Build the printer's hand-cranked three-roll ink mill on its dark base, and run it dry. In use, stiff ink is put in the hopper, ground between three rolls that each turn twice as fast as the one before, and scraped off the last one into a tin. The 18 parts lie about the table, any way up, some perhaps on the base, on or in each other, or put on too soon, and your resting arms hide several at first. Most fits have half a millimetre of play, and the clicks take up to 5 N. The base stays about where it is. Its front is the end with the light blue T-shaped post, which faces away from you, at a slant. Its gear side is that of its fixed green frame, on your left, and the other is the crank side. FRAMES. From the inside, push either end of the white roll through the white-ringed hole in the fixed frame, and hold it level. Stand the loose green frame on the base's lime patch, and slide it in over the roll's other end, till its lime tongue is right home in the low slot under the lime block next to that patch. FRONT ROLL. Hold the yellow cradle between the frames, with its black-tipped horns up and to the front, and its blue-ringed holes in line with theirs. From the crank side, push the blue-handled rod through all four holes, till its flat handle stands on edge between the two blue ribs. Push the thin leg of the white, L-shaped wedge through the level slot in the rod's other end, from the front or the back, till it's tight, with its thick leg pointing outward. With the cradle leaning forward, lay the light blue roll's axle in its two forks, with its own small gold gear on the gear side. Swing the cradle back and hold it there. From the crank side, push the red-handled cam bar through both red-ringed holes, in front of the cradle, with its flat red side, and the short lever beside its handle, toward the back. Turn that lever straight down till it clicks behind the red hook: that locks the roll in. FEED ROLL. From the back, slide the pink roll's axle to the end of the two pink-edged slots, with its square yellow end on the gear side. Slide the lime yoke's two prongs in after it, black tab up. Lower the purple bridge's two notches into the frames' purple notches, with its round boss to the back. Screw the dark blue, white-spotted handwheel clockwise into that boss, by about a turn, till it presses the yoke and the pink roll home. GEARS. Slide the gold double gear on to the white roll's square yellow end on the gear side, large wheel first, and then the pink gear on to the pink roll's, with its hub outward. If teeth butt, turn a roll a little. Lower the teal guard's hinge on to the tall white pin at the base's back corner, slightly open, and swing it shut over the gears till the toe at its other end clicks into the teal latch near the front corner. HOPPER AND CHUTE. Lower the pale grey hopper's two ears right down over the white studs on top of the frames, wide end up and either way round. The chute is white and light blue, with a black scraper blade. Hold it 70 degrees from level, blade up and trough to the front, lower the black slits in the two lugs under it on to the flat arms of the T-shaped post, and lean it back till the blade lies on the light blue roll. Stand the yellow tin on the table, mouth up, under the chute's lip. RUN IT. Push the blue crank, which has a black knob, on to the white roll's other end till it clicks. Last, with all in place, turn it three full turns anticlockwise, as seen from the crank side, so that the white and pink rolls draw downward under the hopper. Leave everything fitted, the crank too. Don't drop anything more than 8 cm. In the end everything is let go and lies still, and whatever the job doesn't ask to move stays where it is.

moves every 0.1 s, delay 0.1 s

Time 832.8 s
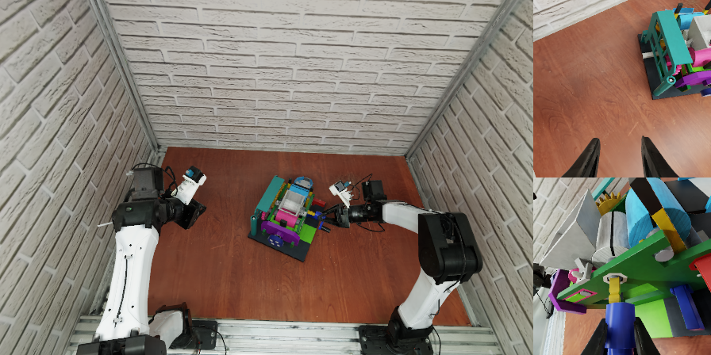C552 R548700363408537509533565568023 L454665350537573557584500445038

R493497500507499498490
R493497500507499498490
R493497500507499498490
R493497500506499498490
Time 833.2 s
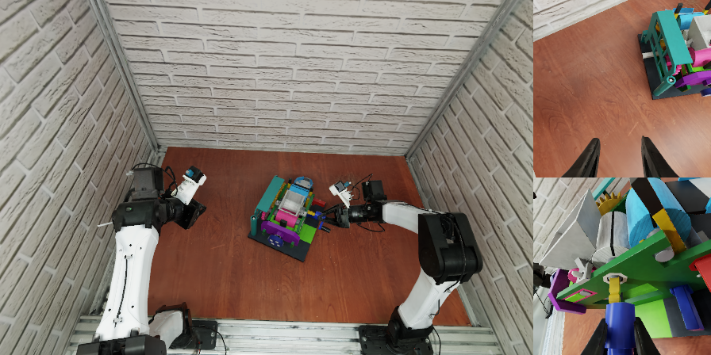C552 R548700363408537509533565568024 L454665350537573557584500445038

R493497500506499498490
R497497498506498498490
R500497497506498498490
R502498496506498498490
R504497494504499498490
R507497493
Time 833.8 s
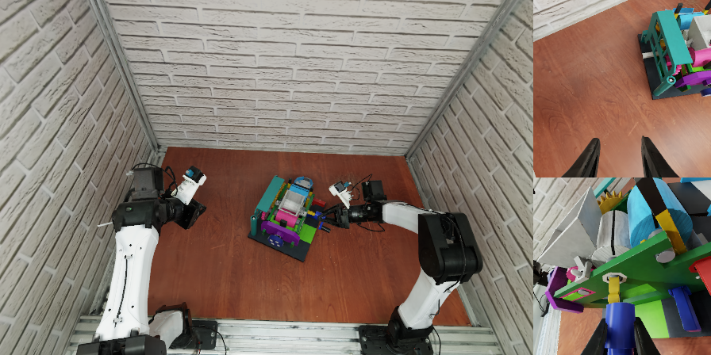C552 R548701363408538510533562571024 L454665350537573557584500445038

R509496492
R509496492
R507495493
R506494494
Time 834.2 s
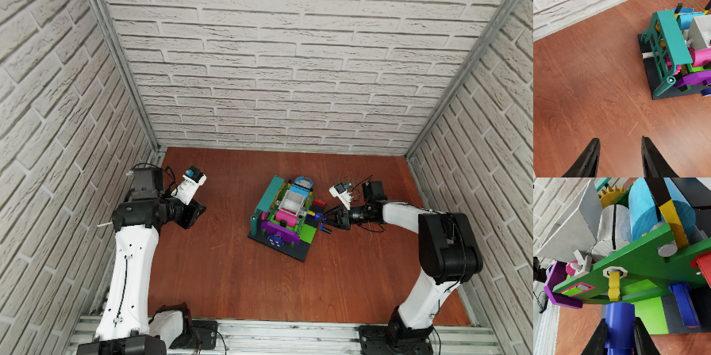C552 R548701362408539509533561572024 L454665350537573557584500445038

R504494494
R504493494
R504493495
R503495495
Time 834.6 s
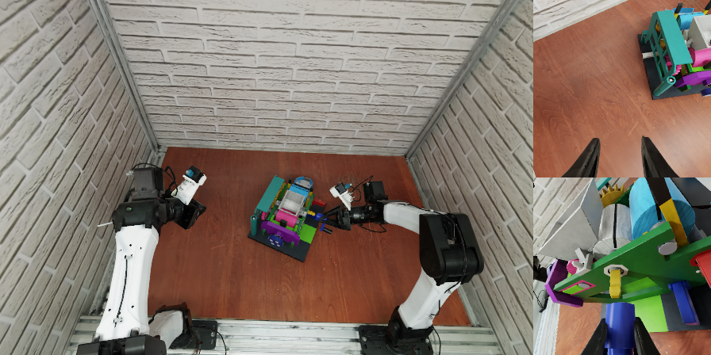C552 R549700362408539509533560573024 L454665350537573557584500445038

R502499496
R501502496
R500502498
hold
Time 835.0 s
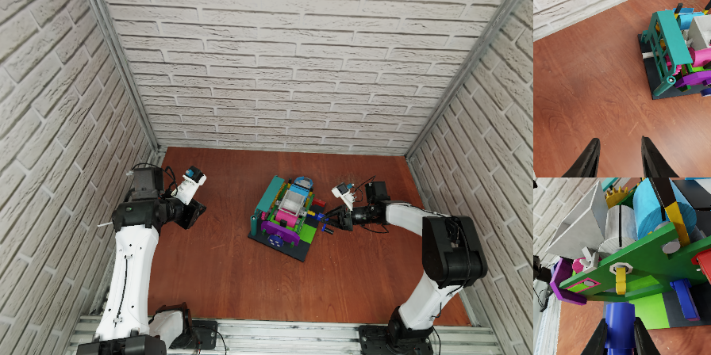C552 R550700361408539509533560573024 L454665350537573557584500445038

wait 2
R498500501
R496500502
R494500503
R494500504
R495501503
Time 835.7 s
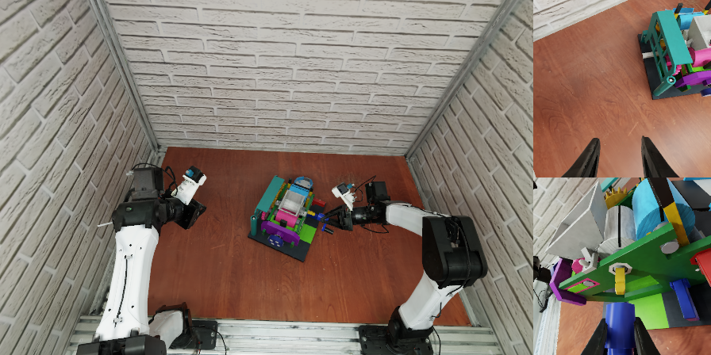C552 R550699361408539510533560573024 L454665350537573557584500445038

R495501502
R496502501
R497502501
R497502501
